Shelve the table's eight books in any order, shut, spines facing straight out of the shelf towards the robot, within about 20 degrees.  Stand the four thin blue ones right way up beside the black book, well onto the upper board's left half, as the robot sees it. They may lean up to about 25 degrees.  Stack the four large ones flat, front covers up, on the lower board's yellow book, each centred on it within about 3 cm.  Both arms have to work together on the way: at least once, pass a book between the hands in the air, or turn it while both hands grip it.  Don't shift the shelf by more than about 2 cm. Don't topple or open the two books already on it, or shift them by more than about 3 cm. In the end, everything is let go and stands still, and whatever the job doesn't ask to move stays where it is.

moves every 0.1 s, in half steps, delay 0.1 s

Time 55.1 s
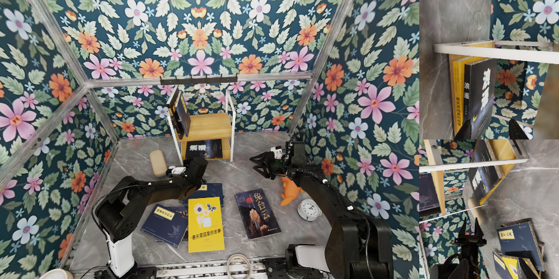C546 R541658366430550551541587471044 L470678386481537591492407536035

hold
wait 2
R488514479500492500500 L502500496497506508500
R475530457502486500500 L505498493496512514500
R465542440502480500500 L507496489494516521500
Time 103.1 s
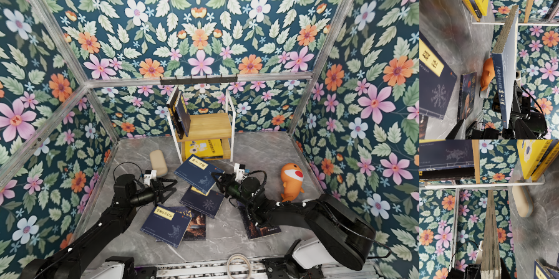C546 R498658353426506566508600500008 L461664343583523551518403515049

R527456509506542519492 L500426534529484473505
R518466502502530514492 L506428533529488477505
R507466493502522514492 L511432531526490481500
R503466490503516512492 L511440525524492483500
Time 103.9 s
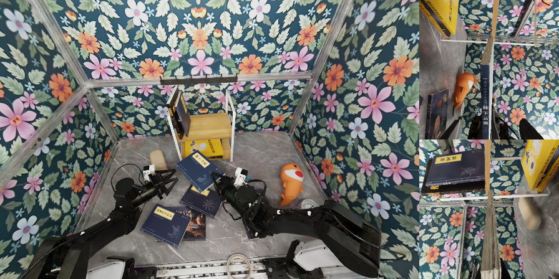C546 R498654350437504578505600499008 L461656350579504561500400507055

R509470507505510513492 L516470520516500498500
R507470507505510513492 L512468517516500498500
R506470505505508513492 L508462515518500498500
R504470504505506511492 L505454513520500498500
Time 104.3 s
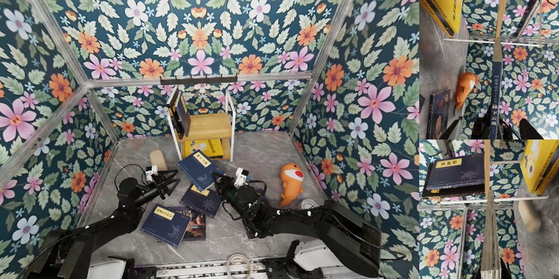C546 R498654351440504580505600499008 L463659351579505561500400509055

R502472502505502511492 L505454513520500498500
R500476502505500507492 L505454513520500498500
R498484502504500504492 L505454513520500498500
R498492502 L505462509518500498500
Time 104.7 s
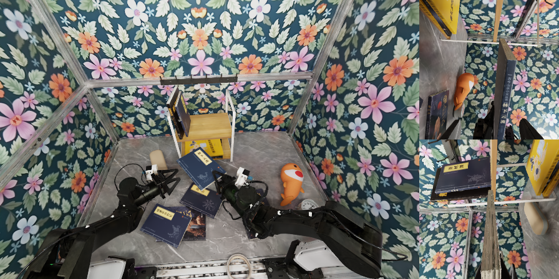C546 R499652351441500581501600501008 L463657351579503561499400506055

L504478504510500499500
L502492502
R498504500
R498504500
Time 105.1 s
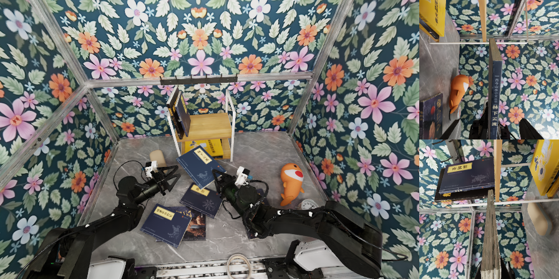C546 R499650351442498581499600501008 L464653352579499561499400500055

R498504500
R498504500
R498506500
R500506500
R500506500
R498506500
R500506500
R500504500
R500504500
R500506500
R500504500
R500506500
R500504500
R500504500
R500504500 L509506509496498504500
L520510518493498507500
L529496525500498504500
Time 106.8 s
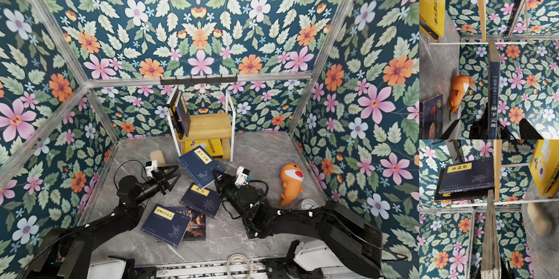C546 R499650351442499581500600501008 L465653353579500561499400500055

L529486527504496500500
L529488527504496498500
L527488529504496498500
L529492529
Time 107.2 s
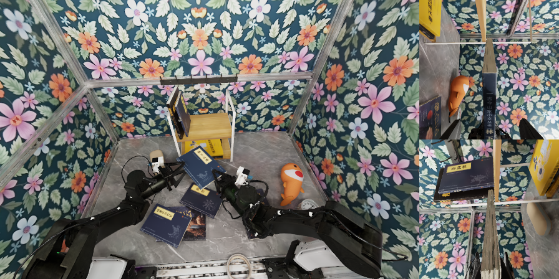C546 R499651351442499581500600501008 L471652357580501560501400500055

L529496529502496500500
L520494518502498498481
L509492511504498498481
L500494504502498498471
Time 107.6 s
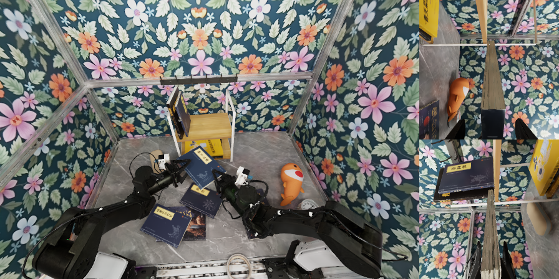C546 R499651351442499581500600501008 L476652360580502560501400501042

L498494502502498498481
L500490502504500498472
L500488500506500499481
L500488500506500497492
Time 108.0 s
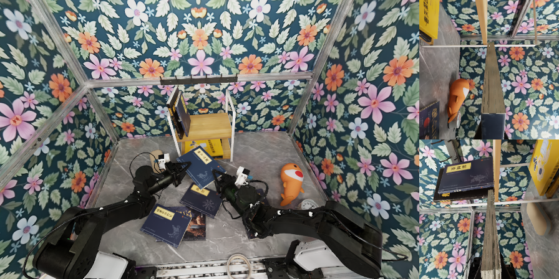C546 R499651351442499581500600501008 L476652361579502561501400501008

L500488500504500496492
R500510500498500498514 L500486500504500496492
R502518498499500494514 L500486500
R507532495495500489530 L500488500
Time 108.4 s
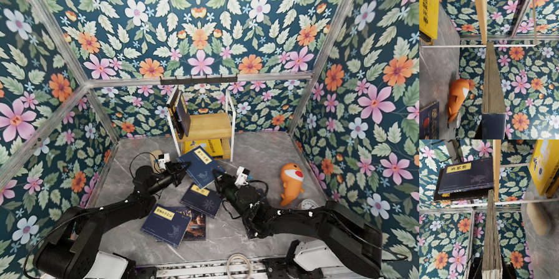C546 R499651351442499581500600501015 L476652361579501561501400500008

R511548493492500485519 L500488500
R525570477486502478520 L502492500
R539590460481502472511 L502494500502500498492
R539586462481502474506 L502494500
